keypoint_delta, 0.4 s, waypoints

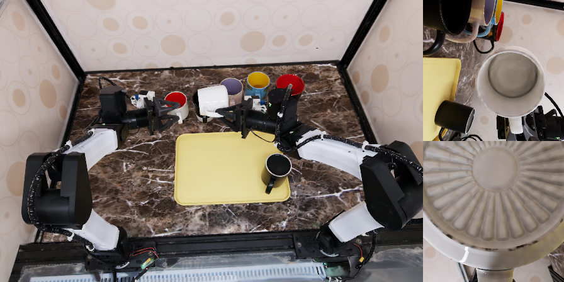R 17 621 457, -90 20 38, 6 93 -36, 14. L -121 644 481, 91 20 36, 13 -97 23, 45. Camera 837, -1 86 51, 100 2 0

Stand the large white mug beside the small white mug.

R500491500500503499498477511 L500498502500494501500503502
